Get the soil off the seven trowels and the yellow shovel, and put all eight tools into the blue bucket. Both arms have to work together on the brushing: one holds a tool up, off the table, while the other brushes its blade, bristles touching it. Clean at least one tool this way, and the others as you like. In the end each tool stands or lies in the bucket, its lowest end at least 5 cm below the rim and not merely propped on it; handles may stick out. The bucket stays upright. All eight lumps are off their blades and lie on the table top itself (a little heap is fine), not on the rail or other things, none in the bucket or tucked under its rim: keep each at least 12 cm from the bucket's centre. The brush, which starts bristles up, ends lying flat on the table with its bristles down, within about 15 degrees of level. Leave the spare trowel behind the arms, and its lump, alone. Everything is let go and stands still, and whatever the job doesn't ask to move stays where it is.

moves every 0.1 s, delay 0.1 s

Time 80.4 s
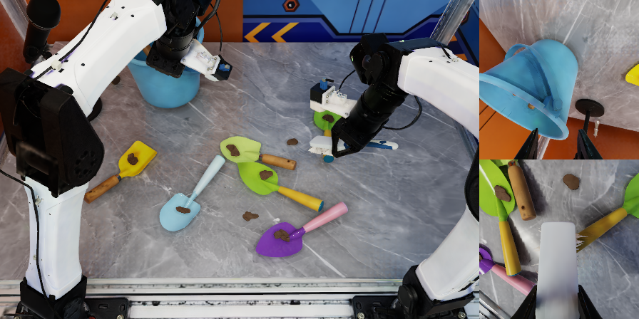C557 R553656358478598503568513572032 L466635392478587544473538411041

L526526457489460474508
L526531455487459477506
L526531455486458480508
L526533456485457483506
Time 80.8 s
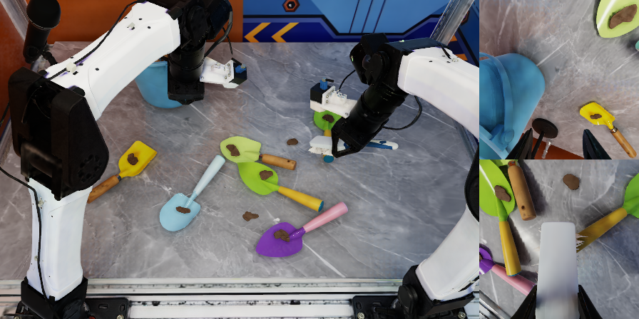C557 R553656358478598503568513572032 L474645381485595528515530406051

L526535457483456487507
L525539458482456490505
L524542457480456494500
L522541456480456497500
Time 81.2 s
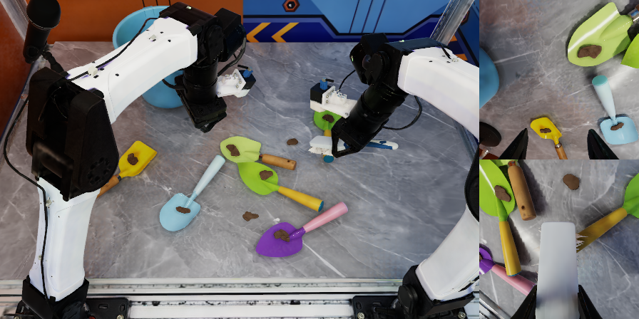C557 R553656358478598503568513572032 L481655371490599509554513417058

L519532462483462499500
L514525468485468501500
L508514477490478502500
L503507484493486502500
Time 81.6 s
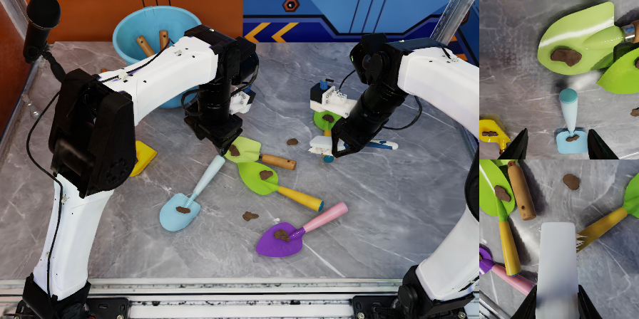C557 R553656358478598503568513572032 L487664363492599493578502437058

L501502488495492502500
L500502489495496502500
L499502490496498502500
L499501490496499503500
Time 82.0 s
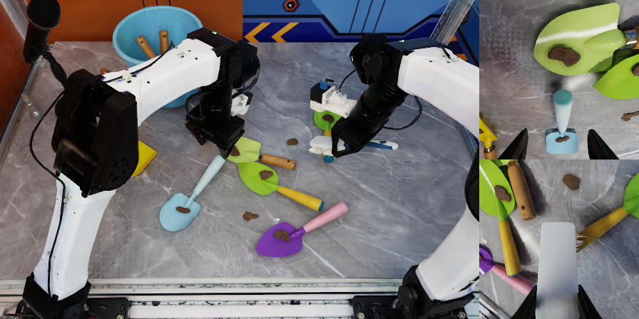C557 R553656358478598503568513572032 L487664362493599491581501442058

L499502492496499502500
L499502494497500502500
L500501498
hold
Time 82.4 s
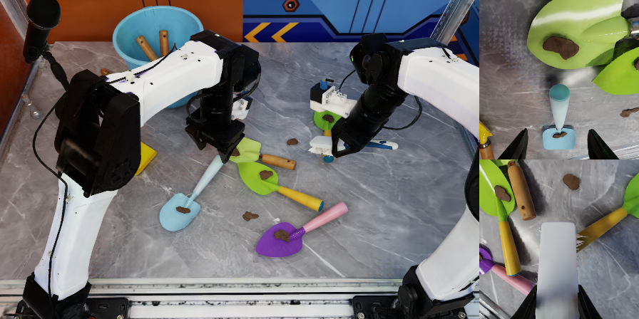C557 R553656358478598503568513572032 L486665360490599487582501442058

L501497502
L501497502
L501498502
L501499502
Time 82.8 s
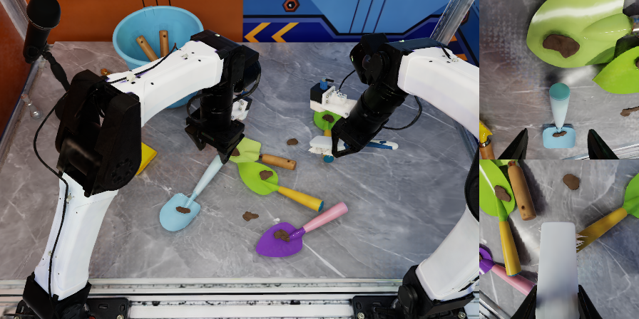C557 R553656358478598503568513572032 L486665360490599487582501442058

L501499502
L501499502
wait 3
L500508499
L500517497498500501500
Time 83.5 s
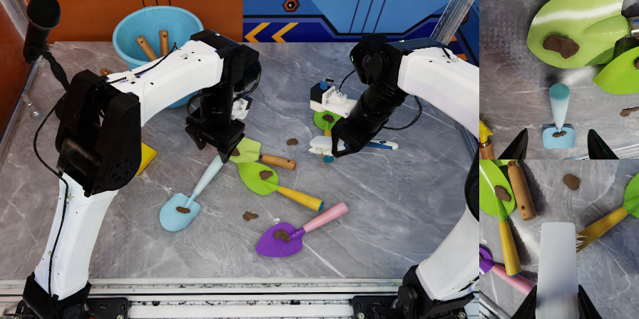C557 R553656358478598503568513572032 L487665360491599488582501442058

L499528495
L498537494497500501500
L498536494497500501500
L499530497
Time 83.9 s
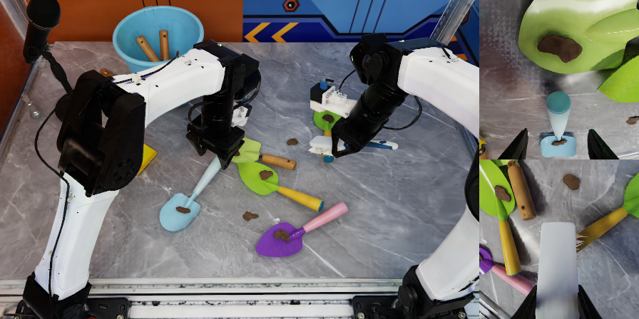C557 R553656358478598503568513572032 L486673358489598486581501442058

L501521499
L501516499
L500513498
L499513497
